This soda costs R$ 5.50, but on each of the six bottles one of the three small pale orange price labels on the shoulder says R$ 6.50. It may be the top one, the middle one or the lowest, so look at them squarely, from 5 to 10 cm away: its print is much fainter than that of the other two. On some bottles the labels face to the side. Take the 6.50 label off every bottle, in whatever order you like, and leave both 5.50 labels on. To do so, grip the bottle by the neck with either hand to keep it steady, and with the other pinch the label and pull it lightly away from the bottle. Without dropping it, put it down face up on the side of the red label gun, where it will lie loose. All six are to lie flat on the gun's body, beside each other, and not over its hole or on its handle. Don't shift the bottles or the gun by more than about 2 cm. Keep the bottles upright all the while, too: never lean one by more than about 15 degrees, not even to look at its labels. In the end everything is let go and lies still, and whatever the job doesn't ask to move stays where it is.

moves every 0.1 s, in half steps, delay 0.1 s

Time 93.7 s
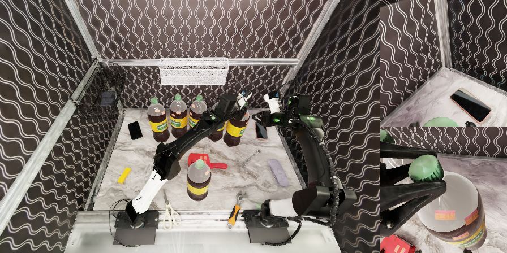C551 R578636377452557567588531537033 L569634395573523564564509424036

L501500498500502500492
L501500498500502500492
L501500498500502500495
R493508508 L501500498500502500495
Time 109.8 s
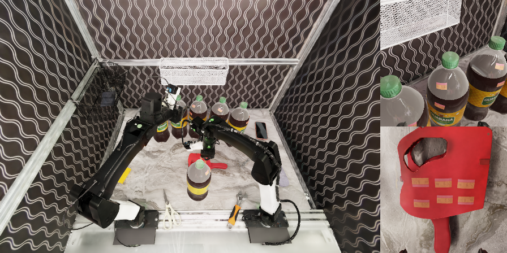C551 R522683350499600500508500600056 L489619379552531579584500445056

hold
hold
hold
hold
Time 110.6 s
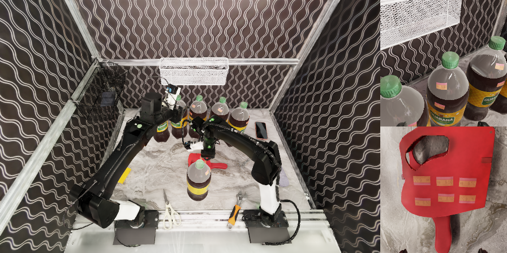C551 R522683350500600499507501600056 L489619379552531579584500445056

hold
hold
hold
hold
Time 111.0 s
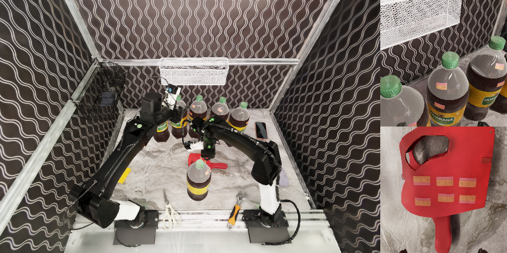C551 R522683350500600499507501600056 L489619379552531579584500445056

hold
hold
hold
hold
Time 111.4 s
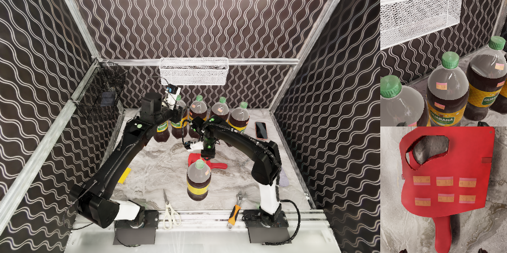C551 R522683350500600499507501600056 L489619379552531579584500445056

done
